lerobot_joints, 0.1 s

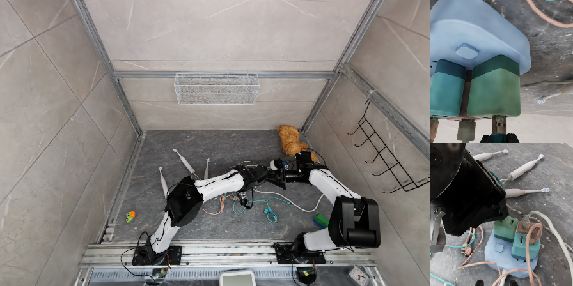R joints -5 84 52 -41 -67 -72, 287 -176 167, 19 91 -37, 98 -21 -1, 18. L joints -59 121 100 -56 -37 109, 316 -41 105, 60 15 -79, -26 97 -2, 13. Camera -121 67 886, 65 -1 -76, -1 -100 1
{"right_j1.pos": -5.1, "right_j2.pos": 84.1, "right_j3.pos": 51.7, "right_j4.pos": -40.9, "right_j5.pos": -66.9, "right_j6.pos": -71.8, "right_grip.pos": 19, "left_j1.pos": -59.4, "left_j2.pos": 121.0, "left_j3.pos": 99.7, "left_j4.pos": -55.5, "left_j5.pos": -36.7, "left_j6.pos": 109.3, "left_grip.pos": 14}

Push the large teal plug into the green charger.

{"right_j1.pos": -5.1, "right_j2.pos": 84.1, "right_j3.pos": 51.7, "right_j4.pos": -40.9, "right_j5.pos": -66.9, "right_j6.pos": -71.8, "right_grip.pos": 18, "left_j1.pos": -59.5, "left_j2.pos": 121.4, "left_j3.pos": 98.6, "left_j4.pos": -54.4, "left_j5.pos": -37.0, "left_j6.pos": 109.3, "left_grip.pos": 0}
